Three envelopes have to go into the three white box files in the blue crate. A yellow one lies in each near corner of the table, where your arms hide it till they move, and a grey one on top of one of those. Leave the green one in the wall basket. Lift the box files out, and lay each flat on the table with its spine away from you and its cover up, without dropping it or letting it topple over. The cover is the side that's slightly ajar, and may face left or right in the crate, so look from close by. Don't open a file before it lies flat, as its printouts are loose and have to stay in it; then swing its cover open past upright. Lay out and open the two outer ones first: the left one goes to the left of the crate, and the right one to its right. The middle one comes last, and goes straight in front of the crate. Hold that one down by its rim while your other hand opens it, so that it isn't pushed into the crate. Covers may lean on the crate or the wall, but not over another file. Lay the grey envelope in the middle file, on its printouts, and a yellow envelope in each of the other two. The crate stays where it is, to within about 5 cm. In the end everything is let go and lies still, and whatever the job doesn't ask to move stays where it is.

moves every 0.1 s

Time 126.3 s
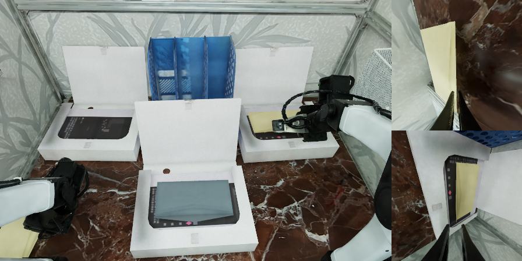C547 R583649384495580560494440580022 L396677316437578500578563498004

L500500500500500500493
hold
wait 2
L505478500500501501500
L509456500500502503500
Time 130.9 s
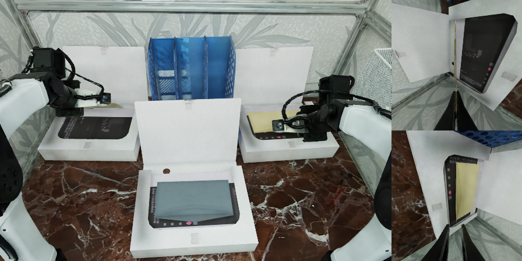C547 R583649384495580560494440580022 L411637399492576565504565424001

L508493515502509497499
L508493516502508497499
L507493515502507497499
L507494512502506497499
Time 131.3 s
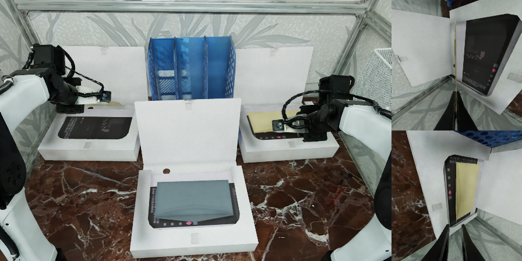C547 R583649384495580560494440580022 L412637402496576564500565424001

L507494508502505497499
L506493506503504497499
L506492507503504497499
L506492507503503497499
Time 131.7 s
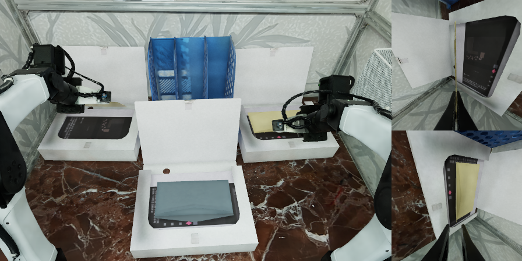C547 R583649384495580560494440580022 L412637402498576565499565424001

L505493507503502498499
L503496504
L502499503
L502500502
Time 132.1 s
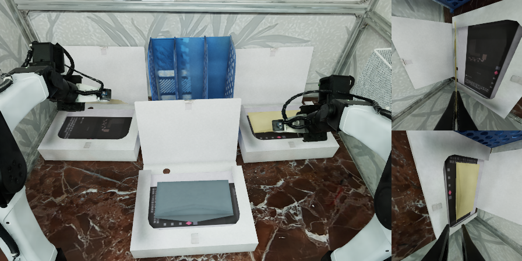C547 R583649384495580560494440580022 L413636403500576566499566424001

L501499502
L500498502
L500498502
L500498501
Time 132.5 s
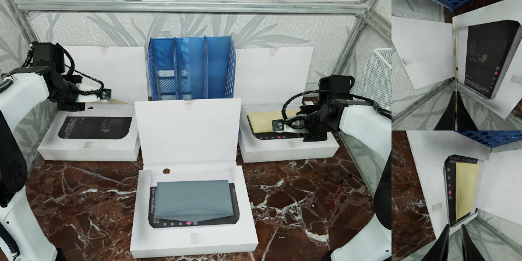C547 R583649384495580560494440580022 L413636403500575566499566425001

hold
hold
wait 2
L500514502
L500529505500501500499
